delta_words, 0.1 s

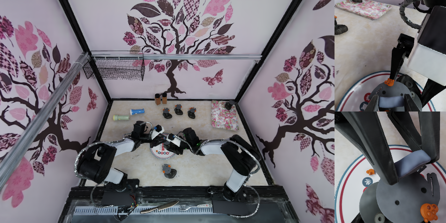R 28 841 390, -79 57 20, 24 1 97, 55. L -16 784 413, 89 41 19, 24 -7 -97, 29. Camera 903, 1 78 63, 100 -1 0

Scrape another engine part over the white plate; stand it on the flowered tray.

R close 41 L right 6 down 9 away 2 tipaway 2 tipright 1 close 29
